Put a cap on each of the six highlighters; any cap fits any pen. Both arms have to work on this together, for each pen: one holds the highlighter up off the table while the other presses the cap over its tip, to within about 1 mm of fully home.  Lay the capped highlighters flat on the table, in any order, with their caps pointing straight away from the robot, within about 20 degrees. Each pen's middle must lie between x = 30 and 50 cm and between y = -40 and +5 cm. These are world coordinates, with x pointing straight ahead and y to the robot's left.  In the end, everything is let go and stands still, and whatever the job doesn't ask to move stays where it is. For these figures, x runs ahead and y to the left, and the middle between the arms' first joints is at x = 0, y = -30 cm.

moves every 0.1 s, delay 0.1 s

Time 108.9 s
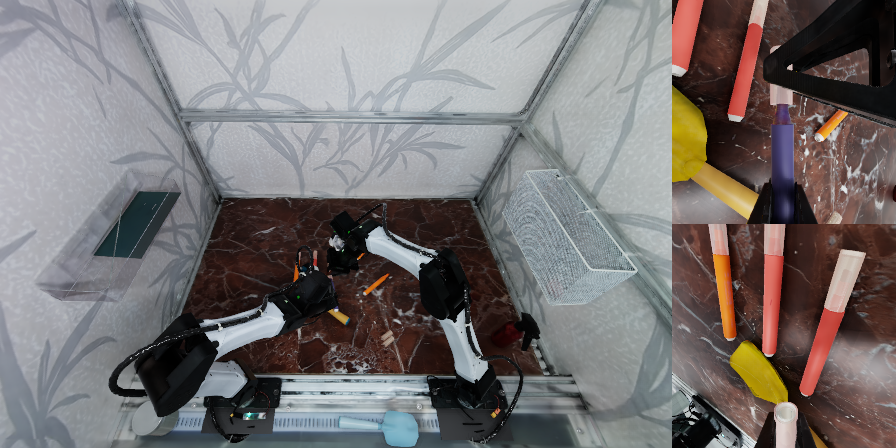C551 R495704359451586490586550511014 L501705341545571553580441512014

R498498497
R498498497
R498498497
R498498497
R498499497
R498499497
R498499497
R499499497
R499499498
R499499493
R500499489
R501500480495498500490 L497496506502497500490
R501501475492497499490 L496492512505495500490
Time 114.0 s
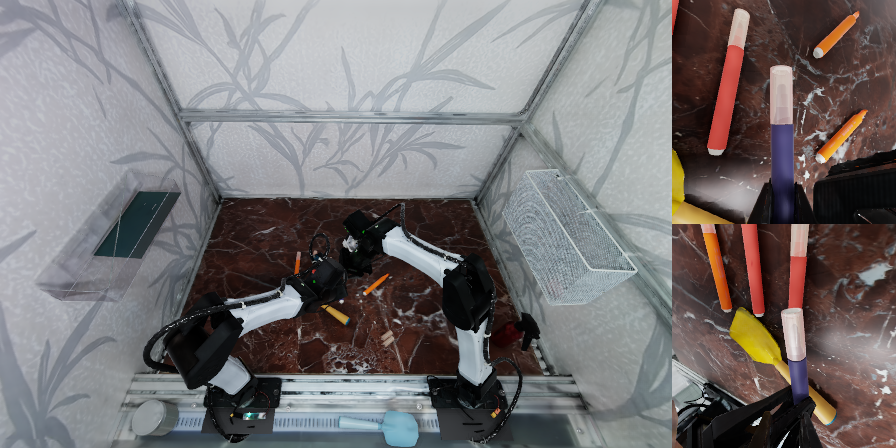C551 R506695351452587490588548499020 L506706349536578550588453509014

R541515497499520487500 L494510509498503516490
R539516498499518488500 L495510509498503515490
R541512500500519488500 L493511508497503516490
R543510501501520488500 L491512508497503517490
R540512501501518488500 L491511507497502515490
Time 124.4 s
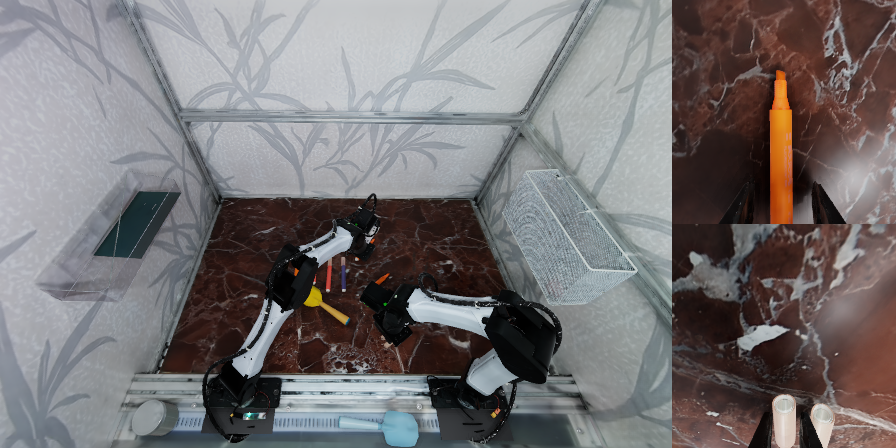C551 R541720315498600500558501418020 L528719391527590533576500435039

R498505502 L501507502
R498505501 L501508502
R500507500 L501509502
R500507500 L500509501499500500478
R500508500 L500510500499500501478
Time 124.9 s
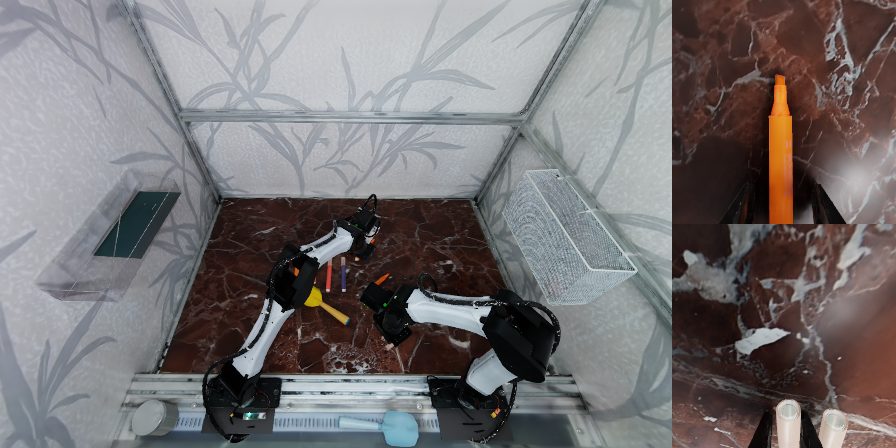C551 R541720315498600500558501418020 L529720392528590533576500435034

R500508500 L498510500499500501487
R500508500 L498510499
R500508500500500499481 L497510499498500502482
R500508500500500499481 L498511498498500502483
R499499501500500500488 L497503496498500502487
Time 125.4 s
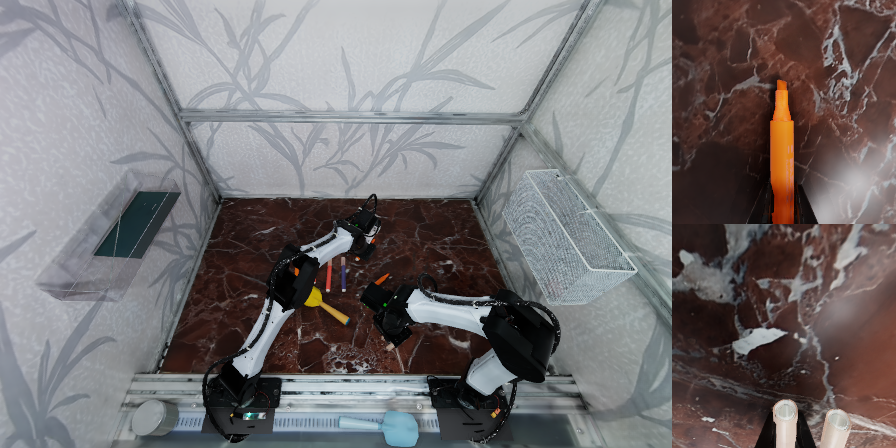C551 R541720315498600499558500418014 L530720393529589534576500435014

R499491501500500500488 L496496495498500502487
R499482501500500500488 L494487494498500502487
R498472502 L493478493
R497461503 L493465492
R497453503 L493453491
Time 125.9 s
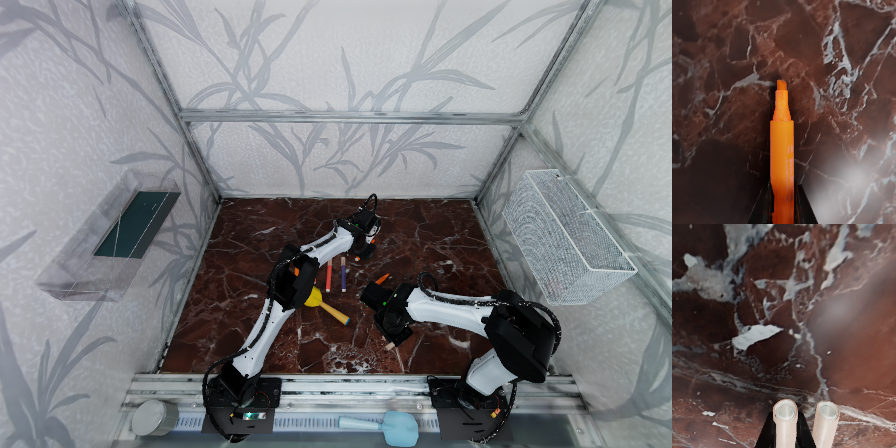C551 R541718315499600498558499418014 L529720392528590533576500435014

R499463501 L493443490496499496490
R501476499 L493436489493498492490
R503488498 L490437478490497488490
R501490500 L484442468488496486490
R497484513502498504490 L480455459486495485490
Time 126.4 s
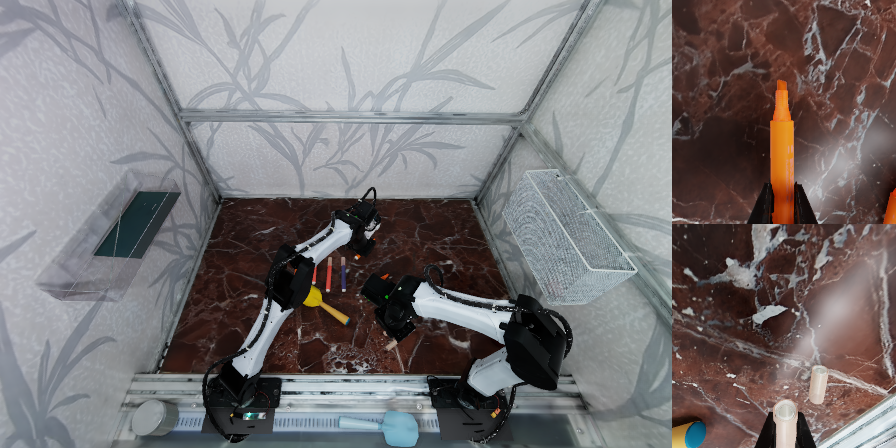C551 R541710315499600499558500418014 L528711387531592523576491435014

R494477525504497507490 L482468456485496485490
R491481538505495510490 L487477461486496485490
R490488543505493510490 L492480467489496485490
R489497545504491510490 L494477472491496485490
R488500534504492508490 L498473482495497487490
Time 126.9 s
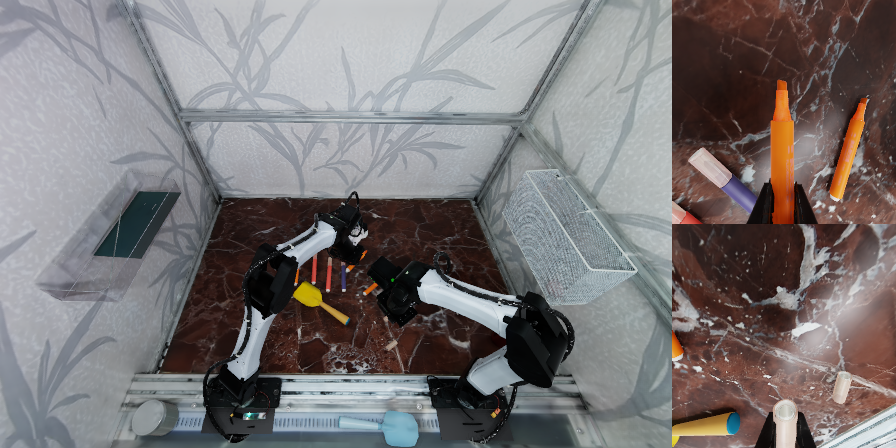C551 R541705327492600501559506419014 L519709370541591504576468444014

R485500536505491509490 L498472482496497487490
R484498541506491511490 L496474479495497487490
R482498549506492512490 L492478471492497487490
R485498541506493510490 L495477479494497488490
R484498540506492511490 L495477479494497488490
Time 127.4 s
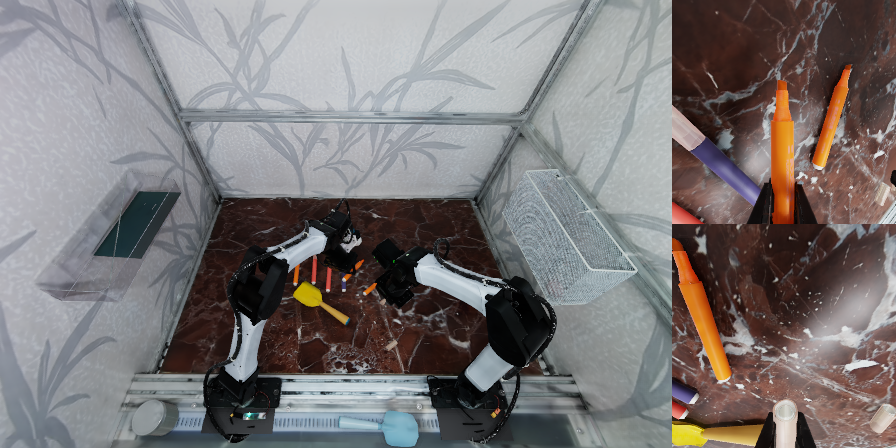C551 R540708341484599503563512423014 L516708362550587496574455450014

R484498542506492511490 L495477477493497487490
R482498550507492513490 L492479471491497486490
R485498542507494510490 L495478478493497488490
R485497541507493511490 L497479479494497488490
R484496540507492511490 L499480481495498489490
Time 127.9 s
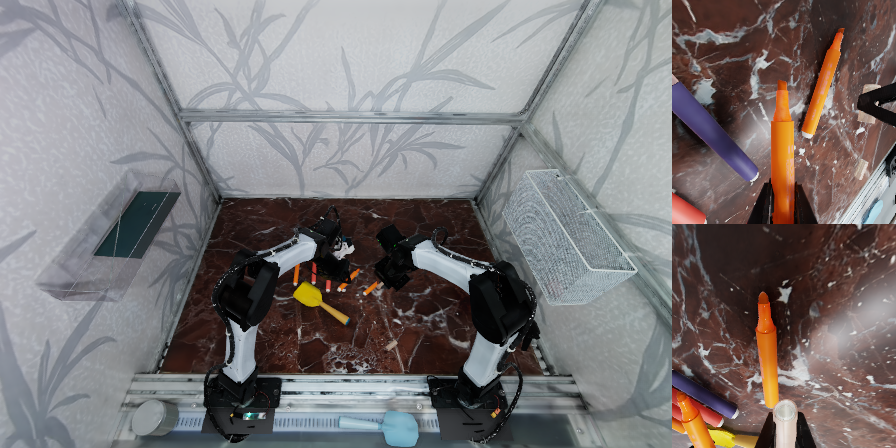C551 R538709354476597504565520427014 L513708354557581490571444457014

R483496543507492511490 L497482479494498490490
R486497539506494510490 L498482482495498490490
R487496529506495508490 L499482486497498491490
R484494523506495508490 L500481490498498493490
R482492519505495508490 L502480495500499494490
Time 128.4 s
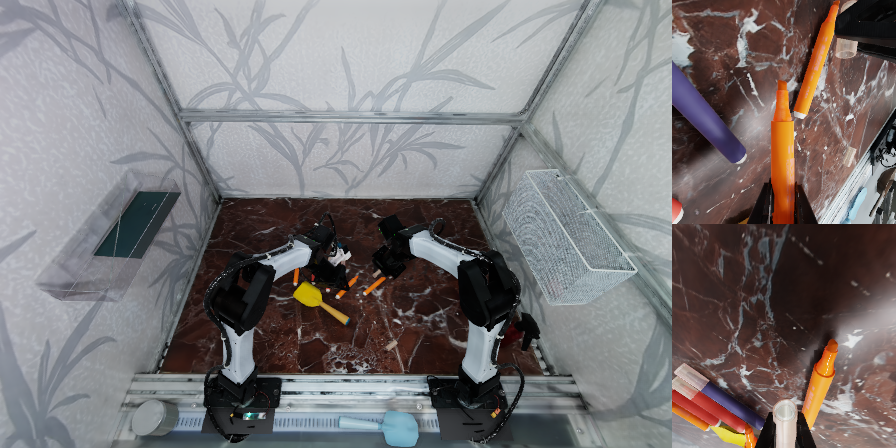C551 R536711364468595505567527431014 L511709348562577485568437463014

R480492519505495508490 L501480497500499495490
R481492518505496508490 L501480497500499495490
R483493516505497507490 L500481497500499495490
R483493516505497507490 L500484496500499496490
R483493516505497507490 L499491496
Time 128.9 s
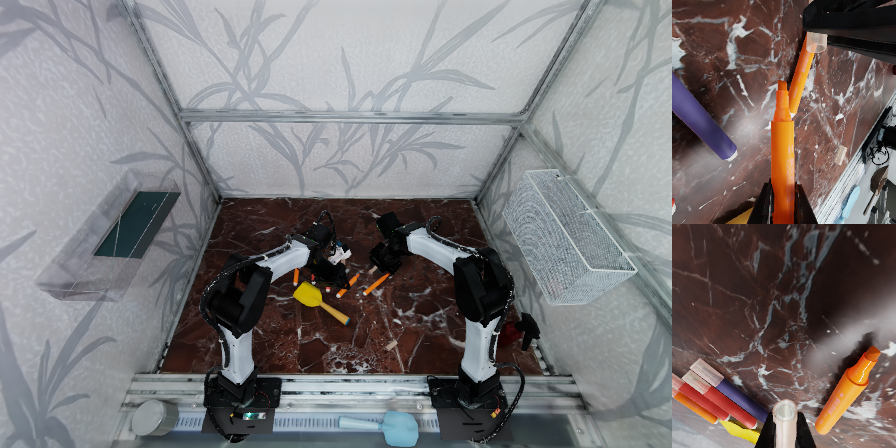C551 R533710367463593505568531434014 L512705348565574486566435463014

R483493516505497507490 L499498496
R486493513505497506490 L499502497
R488493512505498505490 L499503498
R489493511505498504490 L499503498
R489493510505498504490 L499502499
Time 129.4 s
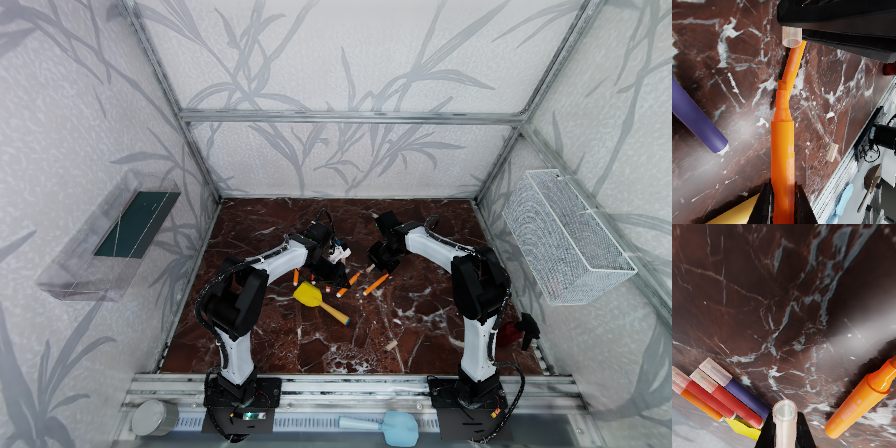C551 R531710369461592506568533435014 L512703348567573486565433463014

R490493510504498504490 L499502499
R490493511504499504490
R492494509504499504490
R494497506503499503490
R497499502
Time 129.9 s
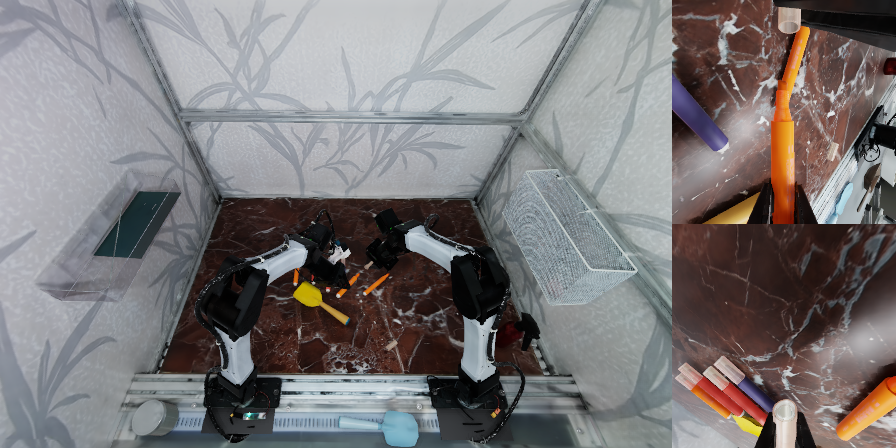C551 R529709372458590508568537437014 L512704347567573486565433464014

hold
hold
hold
R501501499
hold
R501501498
hold
R501501499
R501501499
R501501498
R501501498
hold
R501501499
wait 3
R498501495
R495501492
R494500491
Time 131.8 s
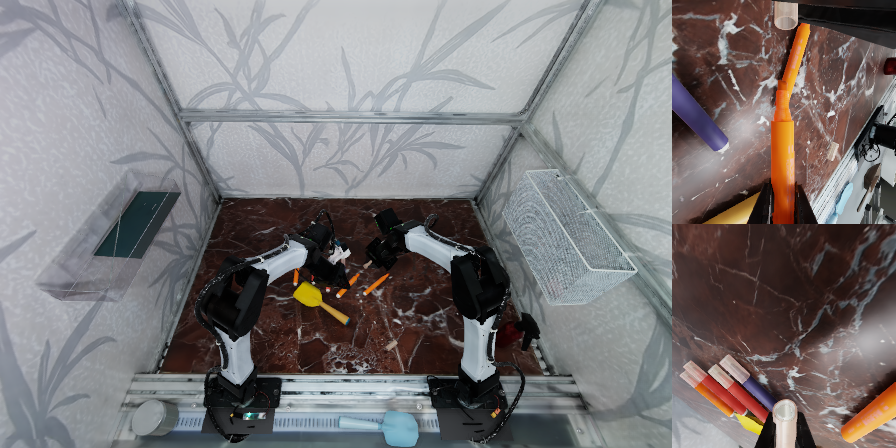C551 R528709372457590509568538437014 L512704347567573486565433464014

R491497492
R490494494
R493492498502502501490
R493489499503502501490
R493487499503502501490
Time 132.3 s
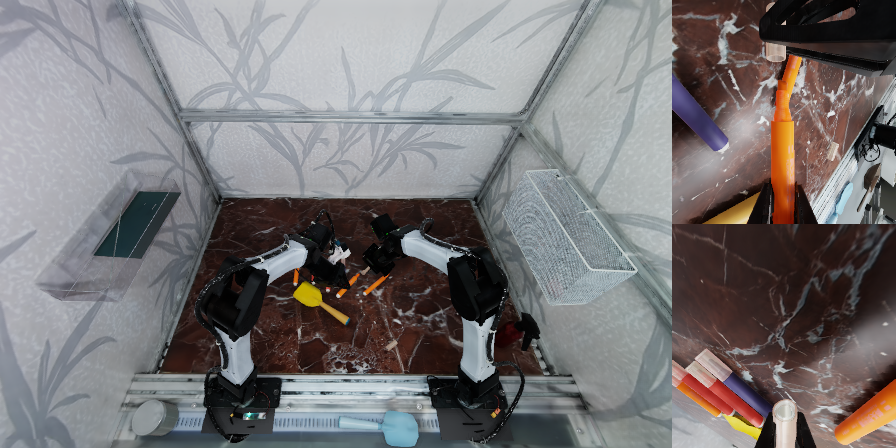C551 R526712367458591505569536437014 L512704347567573486565433464014

R494487499504502501490
R496487500504502501490
R498486503504502501490
R498486505504503501490
R498486505504502501490
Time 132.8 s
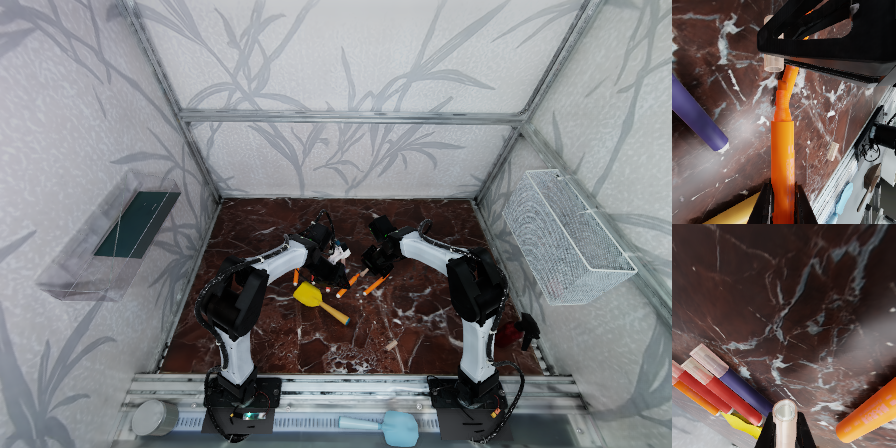C551 R525712366458591505569535437014 L512704347567573486565433464014

R498486505504502501490
R498487504504502501490
R498491503503501500490
R499496502
hold
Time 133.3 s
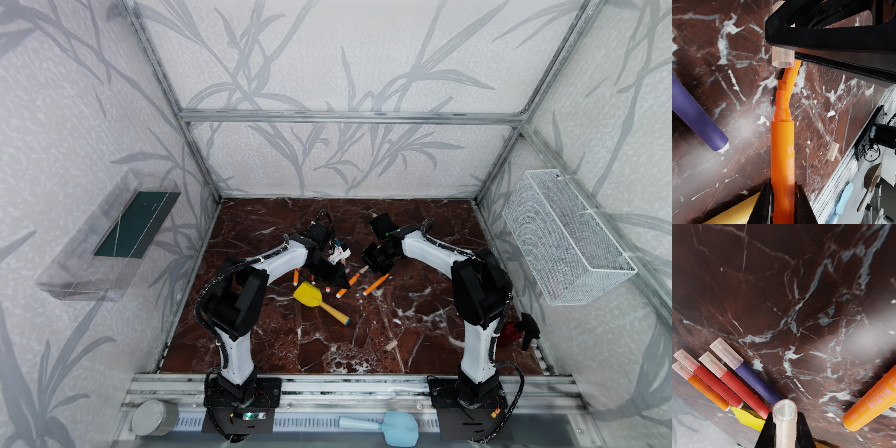C551 R525708367457590509568538437014 L512704347567573486565433464014

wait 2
R499501500
R498501500
R498501499
R497500498
R497500498
R497500497
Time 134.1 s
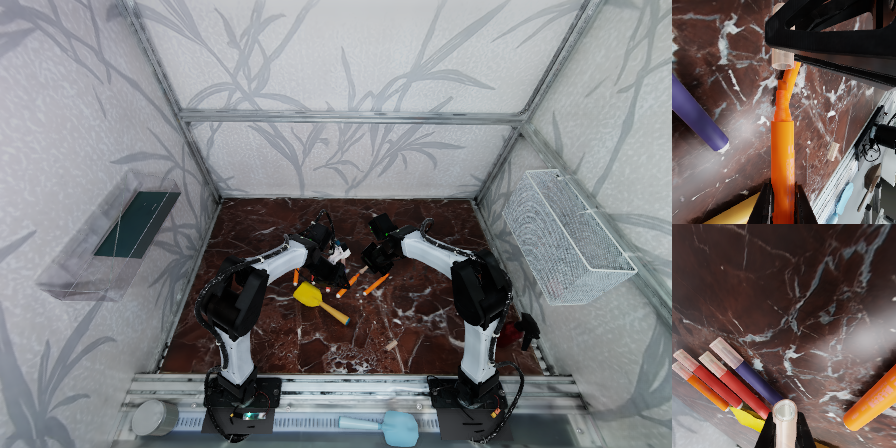C551 R524708367458590509568538437014 L512704347567573486565434464014

R496499496
R495499494
R493497491
R492497488
R490495484
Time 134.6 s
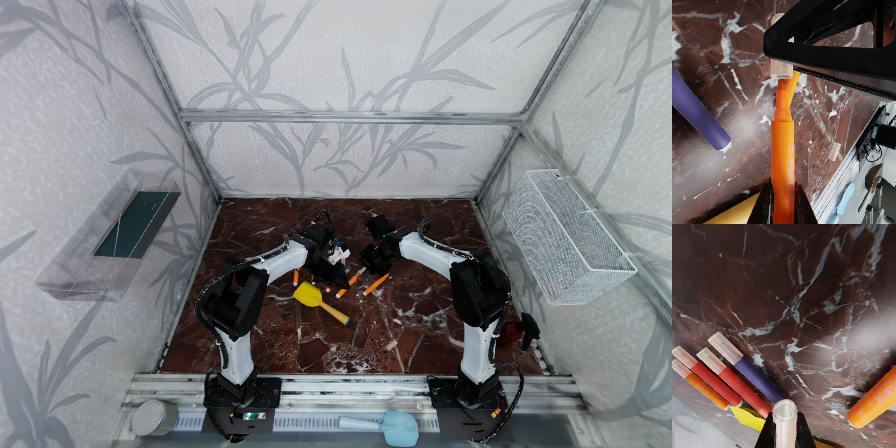C551 R522708365458590509568538437014 L511704347566574486566434464014

R489495482 L502499500
R485494476497498504490 L505495510505499498490
R483493472494495507490 L508492518508499496490
R480492469492493508490 L509490522510498496490
R476491464490491509490 L511488527512497495490
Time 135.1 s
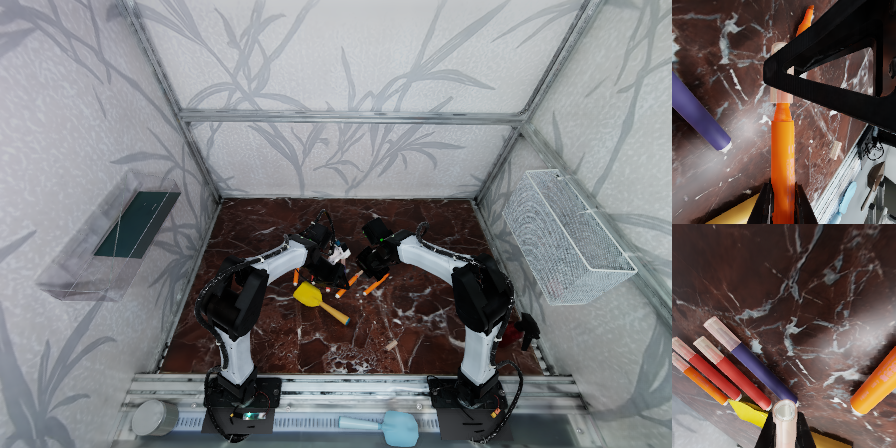C551 R520707362458590509567538436014 L512704347566574486565434462014

R478492463489491509490 L512487529513497495490
R476491460488490511490 L513485533515497494490
R474491457487489511490 L514484535516497494490
R472490455486488512490 L514483537517497493490
R472490454485488512490 L515482539518497493490
R470489451485487513490 L516482541520497492490
